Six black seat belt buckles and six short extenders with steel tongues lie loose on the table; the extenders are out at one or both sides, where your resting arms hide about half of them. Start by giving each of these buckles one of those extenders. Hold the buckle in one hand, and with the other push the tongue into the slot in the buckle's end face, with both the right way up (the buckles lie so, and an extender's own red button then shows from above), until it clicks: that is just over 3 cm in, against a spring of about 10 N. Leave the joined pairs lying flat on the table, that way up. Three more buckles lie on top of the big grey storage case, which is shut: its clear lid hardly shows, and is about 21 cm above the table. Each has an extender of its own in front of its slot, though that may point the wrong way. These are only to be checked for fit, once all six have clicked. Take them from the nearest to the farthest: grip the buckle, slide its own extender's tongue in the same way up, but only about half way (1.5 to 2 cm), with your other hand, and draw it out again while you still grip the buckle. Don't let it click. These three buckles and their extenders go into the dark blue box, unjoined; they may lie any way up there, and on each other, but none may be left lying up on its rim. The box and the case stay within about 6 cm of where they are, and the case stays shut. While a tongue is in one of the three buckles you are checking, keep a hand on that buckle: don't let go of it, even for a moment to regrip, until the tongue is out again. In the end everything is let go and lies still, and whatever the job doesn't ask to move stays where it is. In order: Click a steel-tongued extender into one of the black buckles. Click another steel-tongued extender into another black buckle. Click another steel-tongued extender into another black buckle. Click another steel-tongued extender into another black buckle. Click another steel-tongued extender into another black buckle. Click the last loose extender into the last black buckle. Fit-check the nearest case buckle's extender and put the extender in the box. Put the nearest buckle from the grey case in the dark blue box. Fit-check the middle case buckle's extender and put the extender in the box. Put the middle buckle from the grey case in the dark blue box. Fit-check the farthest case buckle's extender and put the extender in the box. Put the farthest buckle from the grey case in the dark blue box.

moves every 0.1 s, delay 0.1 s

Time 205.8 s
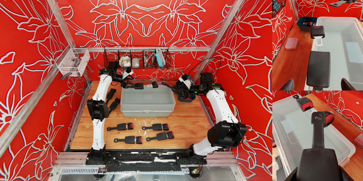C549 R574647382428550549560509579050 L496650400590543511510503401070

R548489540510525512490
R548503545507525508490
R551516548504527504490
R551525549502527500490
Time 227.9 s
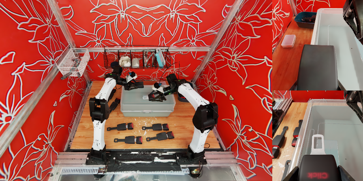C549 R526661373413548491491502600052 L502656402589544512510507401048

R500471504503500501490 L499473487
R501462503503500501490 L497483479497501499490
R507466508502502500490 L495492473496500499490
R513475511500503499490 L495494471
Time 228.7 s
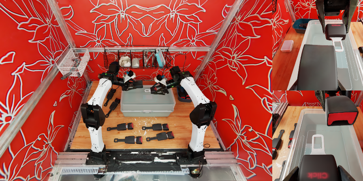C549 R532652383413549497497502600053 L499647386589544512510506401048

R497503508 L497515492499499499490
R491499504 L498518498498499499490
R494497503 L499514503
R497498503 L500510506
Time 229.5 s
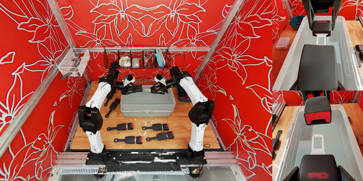C549 R530653384413549496498504600053 L498651383589544512511505401048

R501499502 L500505503
R501498502 L500505502
R501498501 L500504501
R500497501 L500503501
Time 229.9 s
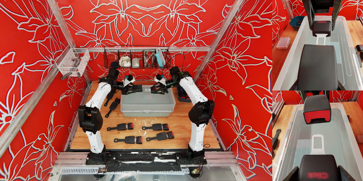C549 R531654385414550497499504600053 L498652384589544512511505401048

R500496501 L501503501
R500496500 L501503501
R500498500 L501502501
L501503501
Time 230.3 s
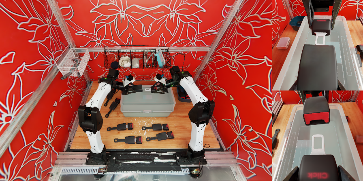C549 R531653385414550498499502600053 L498652384589544512511505401048

L501503500
L501502500
hold
hold
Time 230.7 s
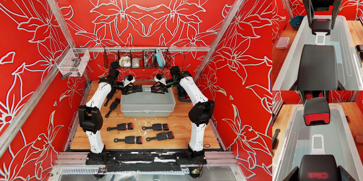C549 R531653385414550498499502600053 L499653384589543512511504401048

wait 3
R498499500
R497498500
R495496500500500501490
R493495500
R492495500500500502490
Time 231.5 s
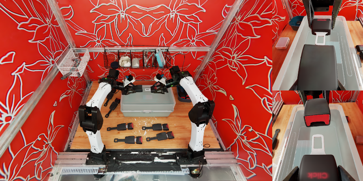C549 R530653385414550498499503600053 L499653384589543511511504401048

R492494501
R492493502501500503490
R493492502501500503490
R492493501501500503490
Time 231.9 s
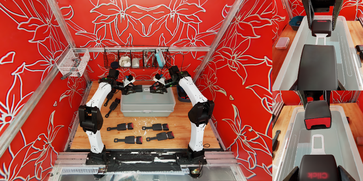C549 R528652385413550498499503600053 L499653384589543511511504401048

R492493501501500503490
R491494501501500503490
R492494500
R493495500
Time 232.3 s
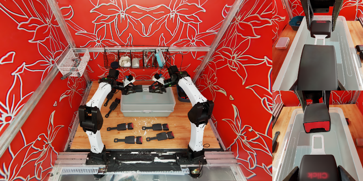C549 R527652385413549498499503600052 L499653384589543511511504401048

R494495499
R494496499
R494496499
R494496499
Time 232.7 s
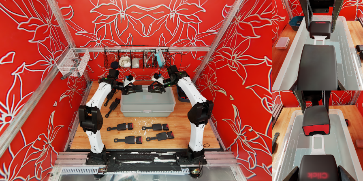C549 R525651385413549498499502600053 L499653384589543511511504401048

R494497499
R495497499
R496497499
R497498499
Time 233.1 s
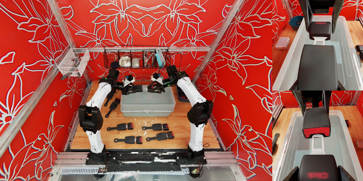C549 R524651385413548498499503600053 L499653384589543511511504401048

R497498499
R497498498
R497498498
R498497498
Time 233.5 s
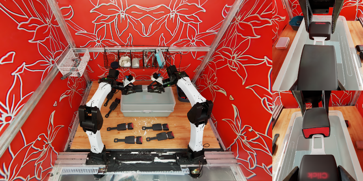C549 R524652386412548498499503600053 L498653384589543511511504401048

R499497498
R499496498
R499497498
R500497498
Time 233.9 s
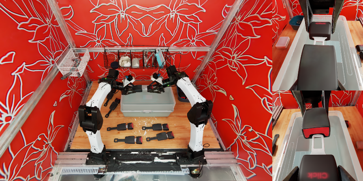C549 R524652386412548498500503600053 L498653384589543512511504401048

R500497498
R501497499
R502498500
R503498501
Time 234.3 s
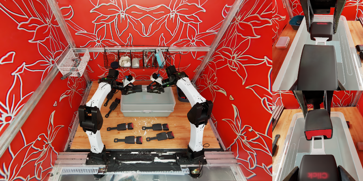C549 R523651385412548498499503600053 L498653384589543512511504401048

R502499501
R502499501
R502500501
R502500501
R498500501
R494500501
R493500501
R493500502
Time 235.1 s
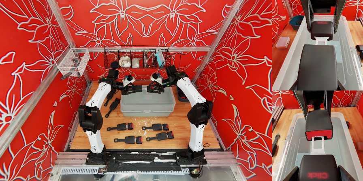C549 R523651385412547498499503600053 L498653384589543512511504401048

R491500502
R491501502
R492501502
R493501502
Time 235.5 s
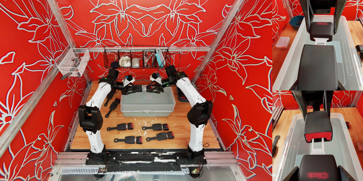C549 R522651385412547498500503600053 L498653384589543512511504401048

R494501501
R495501502
R495501502
R495501502
R495501502
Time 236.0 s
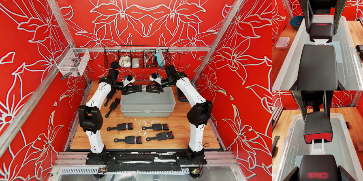C549 R521651385412548498500503600053 L498653384589543512511504401048

R496501502
R498500502
R498500502
R498500501
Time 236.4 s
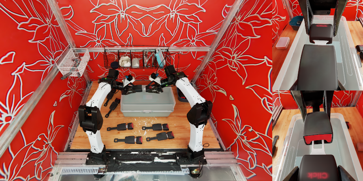C549 R521651385412548499500502600053 L498653384590543512511504401048

hold
R499501501
hold
hold
hold
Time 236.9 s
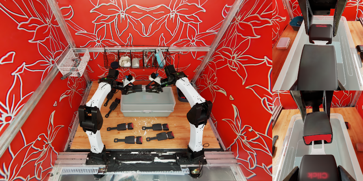C549 R521651385412548499500502600053 L498652384590543512511505401048

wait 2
R503501500
R507500500
R514500500
R520500501
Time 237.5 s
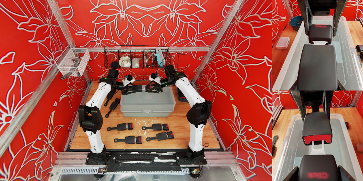C549 R521651385412548498499501600053 L498653384590543512511504401048

R527500500
R533501501
R534502500
R533503499
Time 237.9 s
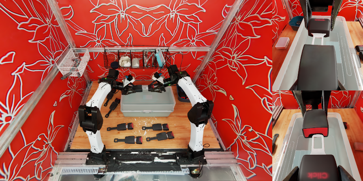C549 R528649387411546499499499600053 L498653384590543511511503401048

R543500505494508501490 L509500501500501501490
R554495511490515503490 L518499500500503501490
R565488519488523505490 L538498499500507501490
R570480521487528506490 L553499499500509501490
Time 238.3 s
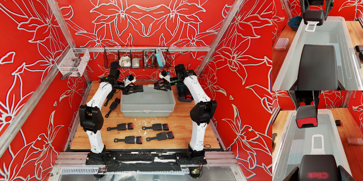C549 R542648393410543508511504599053 L503651383590543509507505400048

R567474520487530507490 L560501499499509502490
R563470519489530508490 L561502499498509502490
R559477520490531506490 L553504501498507502490
R557487523490531505490 L546506502497506502490
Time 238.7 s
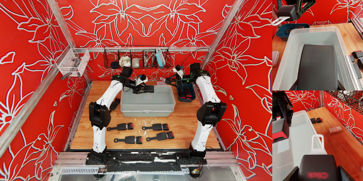C549 R563642402413538531539516591053 L525650382590544497494507400048

R555500526490532502490 L529518502497503502490
R555510530490534498490 L515527502497501502490
R555521532491536494490 L504528503497499502490
R555526534492537492490 L501524505
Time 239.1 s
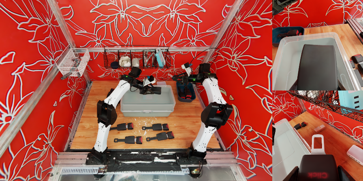C549 R577646410423540549561527574053 L532656381588546491489502401048

R554532535493538489490 L500511507
R555535536495538487490 L500505506502499499490
R556542537495539484490 L499501506502499499490
R557549537495539483490 L499501505
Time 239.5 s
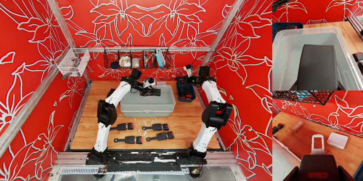C549 R589658419443551565582527550053 L533659381588546492490502401048

R557556539494540482490 L499502504
R556565540493540482490 L499502504
R555570539492539482490 L499506503
R556569536492539482490 L499510502
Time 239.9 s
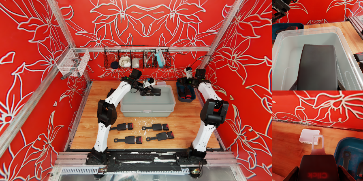C549 R600675430473562574596517521053 L533659382588546492490503401048

R553559529494535483490 L499510501
R549546524497531484490 L499507501
R539524516501523487490 L499501501502499499519
R531509512504517490490 L499498501502499499519
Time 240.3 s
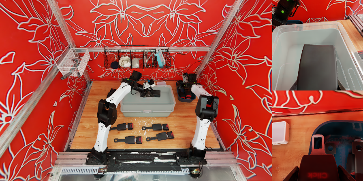C549 R608697437497572569600507497053 L533663382588546492489502401049

R524497508505512492490 L498497500502499500517
R521494506505510493490 L497497498
R518497503503508494490 L495488498501499500500
R517499501502508494490 L493480499502499500500
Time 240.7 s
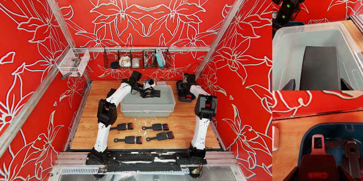C549 R610697438501569572600505493053 L534663383589545493490505401065

R516500500501507494490 L489475499
R516501500501507494490 L486472499
R514508499500506495490 L482470497
R511516498500505496490 L479470494500499501500
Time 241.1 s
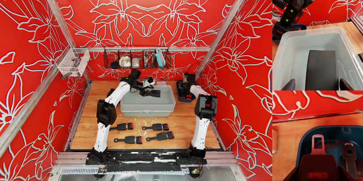C549 R612696439505568573599503490053 L531657384589544495491507401065

R508523497499504498490 L475472487499497502505
R506528498499503498490 L472475481498496503505
R505523499 L470480479497493504500
R505517499 L470489482495491506500
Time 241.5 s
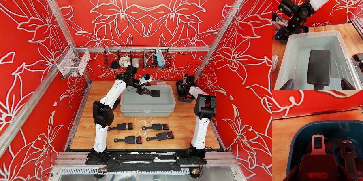C549 R613703439507568573599502488053 L524647381590544499495508400070

R504508500500501499514 L469500485493487508500
R504503500500501499509 L467507488491484509500
R504503500500501499508 L465509487490482510500
R504505498 L464505489492480510500
